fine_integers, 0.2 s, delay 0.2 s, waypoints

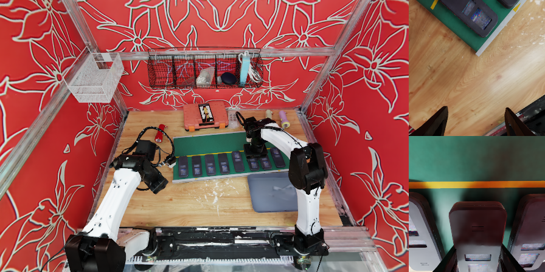R 373 -163 55, -4 -1 -100, 9 -100 1, 48. L 221 272 140, 20 -8 -98, -71 -70 -9, 66. Camera -99 63 864, 61 2 -79, 0 -100 -2
37339,-16268,5513,31269,1382,-639,4751,22055,27229,14041,-28742,12093,-3323,6642

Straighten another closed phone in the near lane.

37812,-15995,6228,31342,1588,-80,351,22020,27276,14039,-28711,12188,-3245,6722
